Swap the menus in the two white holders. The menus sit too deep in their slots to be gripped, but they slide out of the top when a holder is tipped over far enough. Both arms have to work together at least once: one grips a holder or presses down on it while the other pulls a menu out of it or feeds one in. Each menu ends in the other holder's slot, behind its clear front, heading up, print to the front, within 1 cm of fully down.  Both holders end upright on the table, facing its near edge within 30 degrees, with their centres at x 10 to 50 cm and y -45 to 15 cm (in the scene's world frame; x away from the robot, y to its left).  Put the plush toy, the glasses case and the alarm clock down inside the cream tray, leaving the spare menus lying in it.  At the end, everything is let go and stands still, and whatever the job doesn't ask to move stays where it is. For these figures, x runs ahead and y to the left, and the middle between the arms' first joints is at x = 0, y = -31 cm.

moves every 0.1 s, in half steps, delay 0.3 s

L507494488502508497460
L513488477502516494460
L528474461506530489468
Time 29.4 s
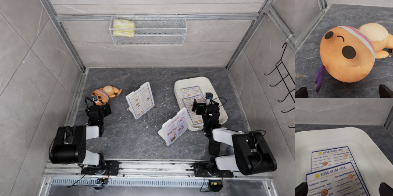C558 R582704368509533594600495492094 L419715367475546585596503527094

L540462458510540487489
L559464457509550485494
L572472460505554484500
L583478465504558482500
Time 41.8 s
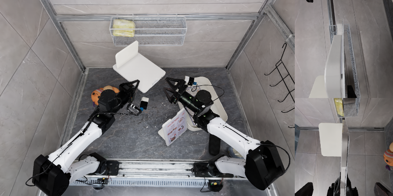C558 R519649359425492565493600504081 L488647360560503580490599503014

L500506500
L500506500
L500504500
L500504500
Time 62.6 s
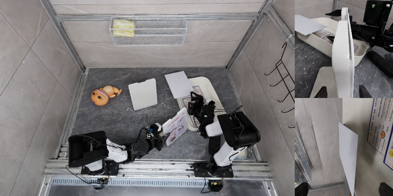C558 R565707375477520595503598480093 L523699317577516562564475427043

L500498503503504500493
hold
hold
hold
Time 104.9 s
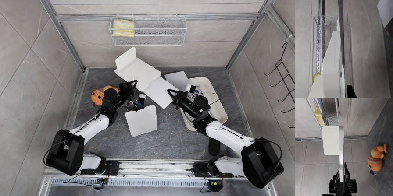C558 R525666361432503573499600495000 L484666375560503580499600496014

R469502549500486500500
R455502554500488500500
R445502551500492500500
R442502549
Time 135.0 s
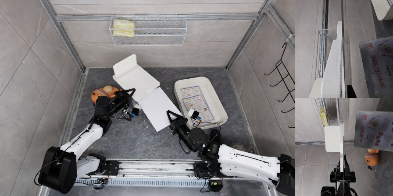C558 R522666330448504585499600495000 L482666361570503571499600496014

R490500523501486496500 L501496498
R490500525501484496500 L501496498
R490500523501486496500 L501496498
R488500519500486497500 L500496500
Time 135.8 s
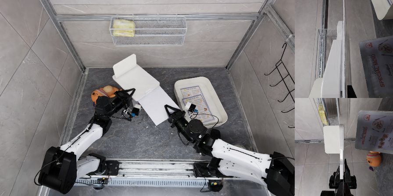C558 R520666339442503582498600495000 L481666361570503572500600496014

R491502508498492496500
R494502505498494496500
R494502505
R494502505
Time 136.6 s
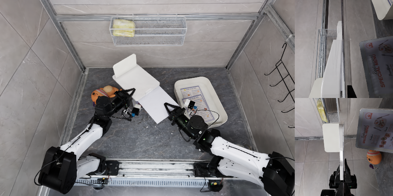C558 R520666341438503579499600495000 L481666361570503572500600496014

R499506502
R500506500
R500506500
R500506500
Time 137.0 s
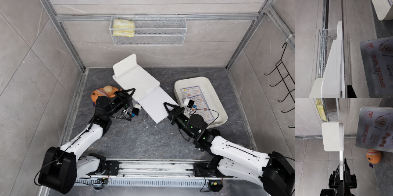C558 R519666341437504578500600495000 L481666361570503571500600496014

R502500501
R500494503501500498500
R500494503
R502496501
R502496501
R502496501
R502496501
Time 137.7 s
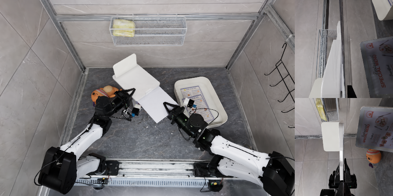C558 R519665341437504578500600495000 L482666361570503571500600496014

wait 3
R493500515501494498500
R485502529500490500500
R469502549500490500500
R455504558499490502500
R458504548499490502500
R455504548500492503500
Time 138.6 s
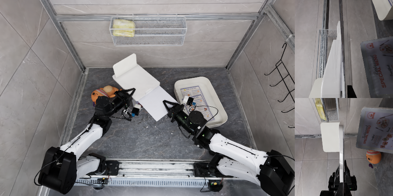C558 R518665345436505576501600495000 L482666361570503571500600496014

R451504550
R458504541
R477502523499498502540
R495502504499500502540
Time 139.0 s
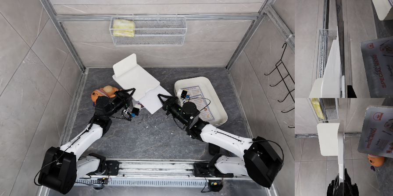C558 R511665355433505574501600494000 L482666361570503571500600496014

R500496500500500503525
R499484502505502506500 L500510500
R499480502507502508500 L500514500
R499480502507502508500 L500516500
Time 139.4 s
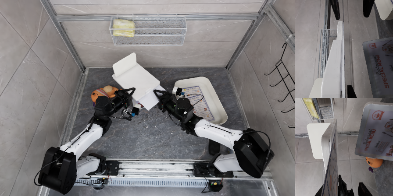C558 R507668358432508573503600492039 L482664361570501571501600498014

R485476526507500508500 L500514500
R469476552507500508500 L500514500
R469478552505500506500 L500514500
R463480555505500506500 L501514498
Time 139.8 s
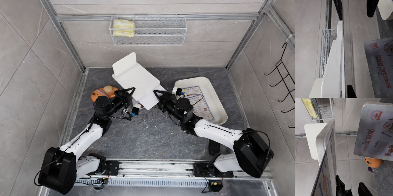C558 R507669359432508573503600492040 L482664361570500571501600499014

R457480558504502505500 L515514487496510502490
R456478557504502505500 L522512482496514502490
R466480547504502505500 L535512474496522502490
R477480536504502505500 L551512464496532502490
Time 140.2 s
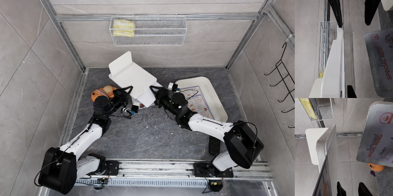C558 R501669366432508573503600492040 L477664364563501578501600498014

R505480504504502505500 L559512457496538502490
R531478476504502505500 L563512455496542502490
R554478451504502505500 L567512453496544502490
R566476435505502506500 L562510457496540502490
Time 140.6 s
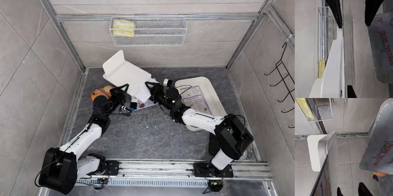C558 R496669372431508572503600492040 L473664367554501584501600498014

R562472439505502506500 L545508464499530502490
R565478449497504500540 L515502471493518499490
R573484455488506496540 L487498477487508497490
R583496455480508490535 L466492481484500495490
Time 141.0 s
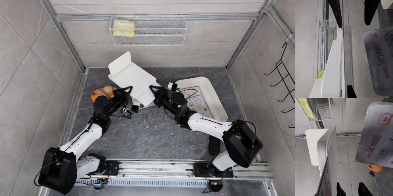C558 R503669364432509572504600491040 L479665363565502576500600497014

R560514465480506490515 L460490499486488495490
R558536464472506484508 L438486505481480492490
R562552459465506480500 L425484502472478491490
R580552453462506478500 L412476495464478487490
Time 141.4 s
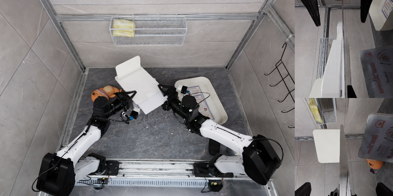C558 R512664359434509574503600491086 L483664356576504564500600494014

R562538459471504485500 L429478503473478489490
R560544458469504484500 L436484498470480489490
R561552454466504481500 L435496492463482489490
R576548448463506479500 L424496487454482487490
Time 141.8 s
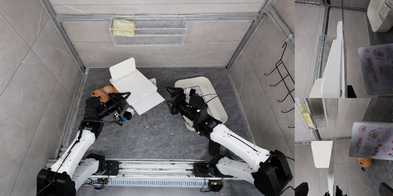C558 R524664353438522575510597480093 L475660351576507564504599485014

R559530457473504486500 L437496496465480490490
R557526456474502485500 L445498493465484490490
R560526453471502482500 L447506487461486488490
R575524447469504481500 L439506481455486486490
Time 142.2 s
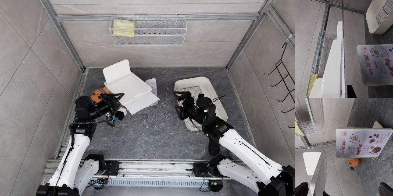C558 R534669348443537574517593466093 L468656347576511563509596473014

R554514456477502487500 L447506489465482490490
R555520452475502486500 L457508487465486490490
R559528447471500482500 L464514482461488488490
R574526441468504480500 L457518477457488487490
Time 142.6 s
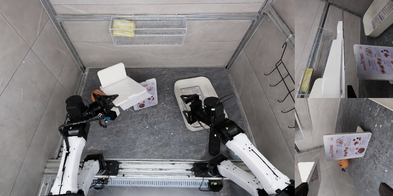C558 R542671344448548571522587456093 L464653343577515562513592462014

R552516449475500486500 L461518488465486490490
R551522444475498486500 L471522485465490490490
R558528441472498484500 L478528480463492489490
R572526437469502481500 L476530476457492487490
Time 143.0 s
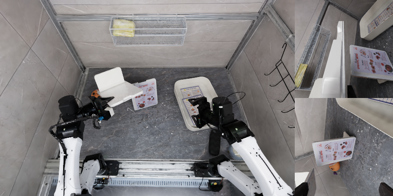C558 R554673338456561566526579444093 L459651338578518560519584450014

R547518446477498487500 L477530487465492490490
R545520442474496488500 L484532485461494488490
R552526437473498486500 L489538481458494485490
R569524434469502484500 L488538476455494483490
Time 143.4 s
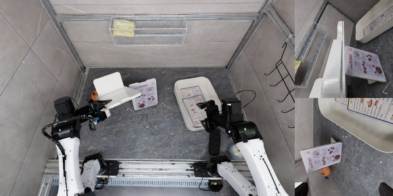C558 R563676333463571560529570435093 L458651335579520557522578442014

R546518444477498487500 L489532481463494486490
R541522441474494488500 L494534482461496485490
R545526439471494488500 L499536482458498482490
R563528435468500485500 L502536478453498479490
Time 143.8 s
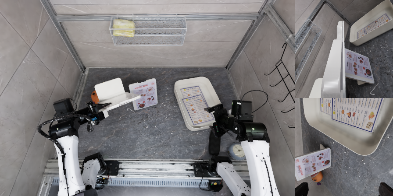C558 R575678326472580553530560426093 L457653331581522554526569432014

R540520445476496489500 L499532482461496482490
R537522443476494489500 L502534484459496481490
R545524439473494486500 L507538485458498480490
R563528435469500484500 L512544484451500475490
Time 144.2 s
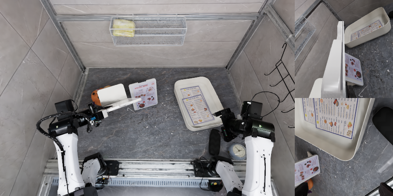C558 R585681320479587544531549418093 L458656329584524550528559424014

R543522448474496488500 L509546485453498476490
R540524445474496488500 L511550489450498476490
R548526441473496486500 L513550493450498476490
R562532434468502483500 L519552495450498474490
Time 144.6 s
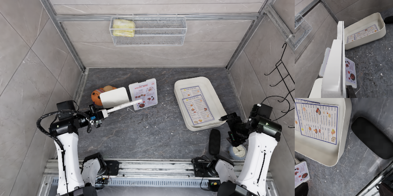C558 R594684314485593534532538413093 L460657328586523546530551420014

R542526446473498486500 L512542497456496478490
R537534445471496488500 L509540502458496480490
R543544442470500489500 L509538507458496480490
R555552436467504487500 L514550508454496477490
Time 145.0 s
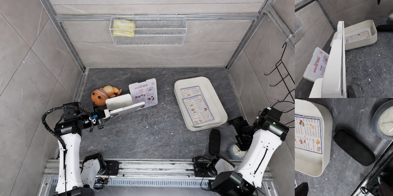C558 R603688309493596526533527409093 L463662326589522541531537412014

R539540449475500490500 L508546506458496482490
R536548457477498490500 L505542509459494484490
R535558459477500490500 L507538513462494483490
R540574455476502489500 L512550514459496481490
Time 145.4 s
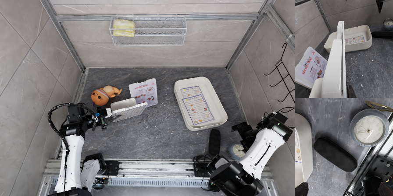C558 R611693302498599514532514406093 L466666327591519536531525408014

R529554466481502492500 L507544511463494486490
R517552478488500493500 L508544516463492486490
R508554486494500495500 L511548521461492485490
R498548486493502499500 L517562524456492481490
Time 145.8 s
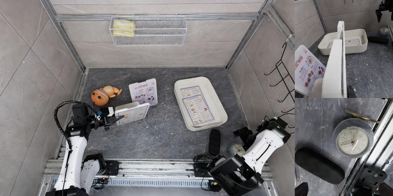C558 R617702297503600505532504405093 L469669327593516533530515406014

R497526488 L516566528454492482490
R499508489 L514562534457490484490
R494506488 L513558538461488485490
R491508485493502502500 L512558537463486486490
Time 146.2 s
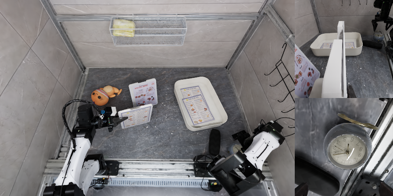C558 R619709296505600503533501406093 L473675327595512528527503404014

R488508483495502504500 L509558537464484487490
R488506486495502504500 L499544537472480491490
R490502490 L496540538476478494490
R493500492 L496540538478478496490
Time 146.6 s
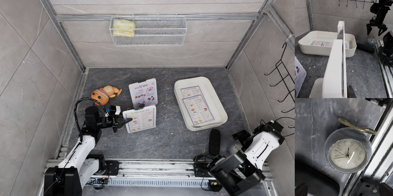C558 R620710297507600504533501406093 L477681329597509522523489403014

R494500495 L496546538477478497490
R495500496 L493548535474476498490
L487544533477474500490
L485542532482474501490
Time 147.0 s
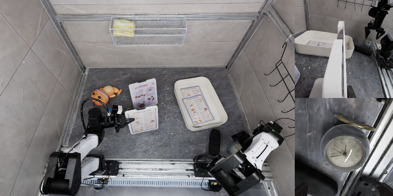C558 R619710295506600502532500405093 L480685330598505519519481404014

L484546531480474502490
L484550531479474501490
L485550529478474503490
L485544529478474503490
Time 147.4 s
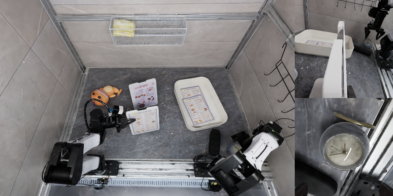C558 R618710295506600501532499405093 L481687330598503518518480404014

L484536528478474503490
L484534528478474503490
L484536528478474503490
L484538528475474503490
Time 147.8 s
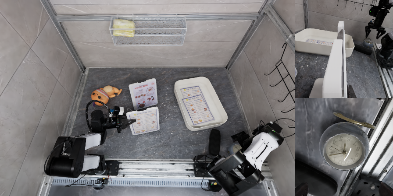C558 R618710295506600501532499405093 L481690330598503518518480404014

L484538528475474503490
L485534526478476503490
L486524525483480502490
L488516521489484501490
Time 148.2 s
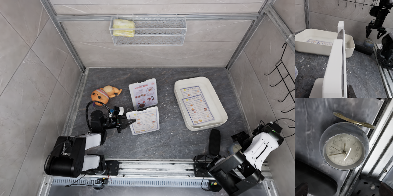C558 R618710295506600501532499405093 L481691331598503520520479404014

L492510517493490502490
L497504508
hold
hold
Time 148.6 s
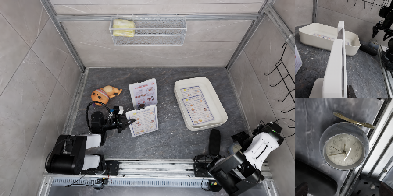C558 R618710295506600501532499405093 L479694333596506527527472408014

hold
hold
hold
hold
hold
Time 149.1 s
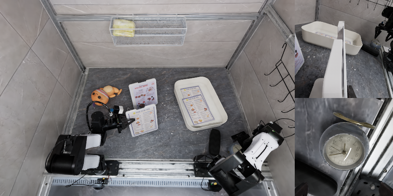C558 R618710295506600501532499405093 L479695334596507528529470409014

hold
hold
R503524502 L502498501503500500531
R509546505 L500498500503500500531
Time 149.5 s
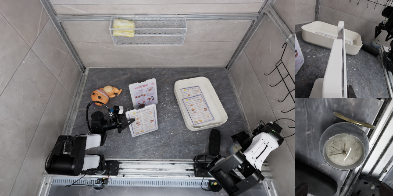C558 R618710295506600501532499405093 L479695333596507528529470409014

R512570504 L491498498502500501524
R518582509 L485502493
R520558513504498495500 L486506492
R523546516505498494500 L481512488491504505500
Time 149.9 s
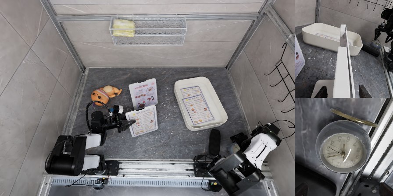C558 R618715294504600500532499405093 L479694334596506528529472408043

R526540518506498492500 L475516486487504507500
R517538514505498494500 L471516482487504507500
R514530511504498495500 L474524475482506506500
R514514511505498494500 L478532473476506504540
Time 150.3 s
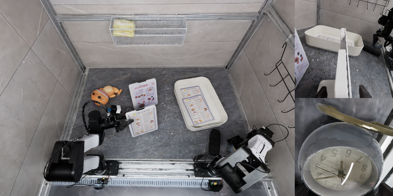C558 R618724294503600499531498405093 L477692334595506529530476408043

R513506510504498495500 L481532472476506504540
R508504506 L482528471480506502529
R506502505 L483526469480506502509
R503502502500498500460 L486524466482506501505
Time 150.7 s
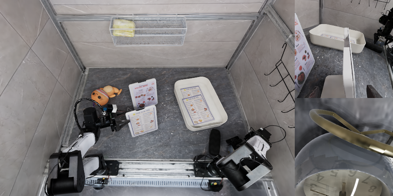C558 R619729295505600500531499405093 L471690334595510530532479408072

R502502504500498500460 L487522467480506500500
R501476506500496500460 L489522466481506498500
R498452509499492502460 L489520466481506498500
R492428524500482500460 L490516464482506496500
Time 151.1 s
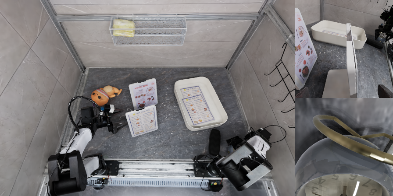C558 R620730295506600501531499405092 L466690334594514530533480408091

R488412541502474497490 L493512464482506496500
R479412547502468497490 L495510464482506494500
R470420548500466500490 L486508469480504500500
R466426550499464502490 L476506476479502504500
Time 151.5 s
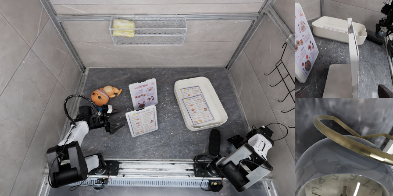C558 R620724297505600501535499406092 L463692334594518530533480408091

R470440542499468502490 L479506478479502507500
R470446548499466502490 L470510487475502516500
R467448553499462502490 L458516498469502527500
R473456545500468500490 L463516499470500522500
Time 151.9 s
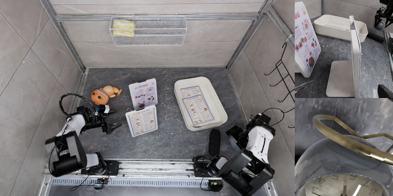C558 R616713306506600504553500415092 L458691334593520530534482408091

R474456553501464498490 L469522511466500527500
R470458558501460498490 L474530520460498532500
R464460573501452498490 L471532544459494539500
R464462579502450497490 L471536556458490544500
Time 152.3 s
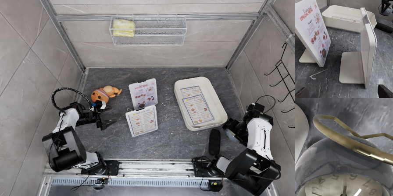C558 R612707314505600504568500427092 L451690339589533532538487408091

R477472553501464498490 L483540532462490529500
R477480553501464498490 L482544536463488532500
R474484556503460500490 L481546544463486535500
R475484549503466500490 L489538534468490528500
